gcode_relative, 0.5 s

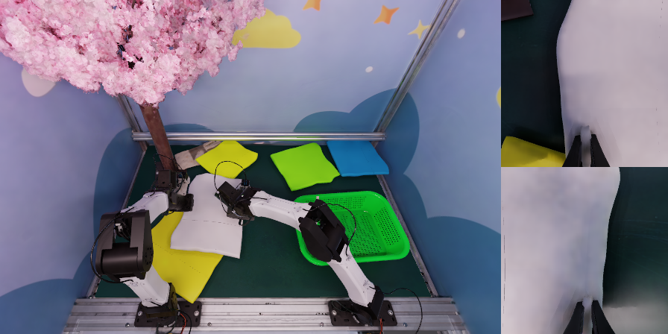R 347 85 32, 42 6 -91, -11 -99 -11, 9. L 377 298 42, 45 -18 -88, -11 -98 15, 9. Camera -120 54 879, 64 -1 -77, 0 -100 1

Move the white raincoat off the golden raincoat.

T1 G91 G1 X-4.3 Y-0.7 Z12.7 A0.3 B2.1 C0.1 S0.0
T2 G91 G1 X-0.6 Y-3.7 Z26.8 A-1.8 B0.3 C-0.1 S0.0
